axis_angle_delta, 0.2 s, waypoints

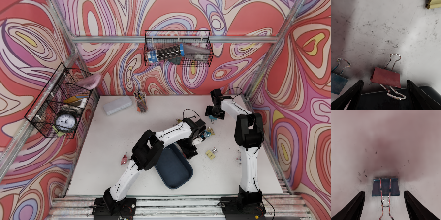R 521 -265 33, 32 -9 -94, -28 -96 0, 71. L 266 -54 27, -7 -1 -100, -89 -44 7, 78. Camera -124 63 884, 64 0 -77, -1 -100 0

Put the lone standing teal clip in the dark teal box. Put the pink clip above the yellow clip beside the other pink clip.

right position: 0.2 -0.2 -1.0; rotation: 0.48 0.88 0.05 0.3; gripper: 7.2
left position: 0.0 -0.2 -0.5; rotation: -0.89 -0.46 0.05 1.1; gripper: 7.8
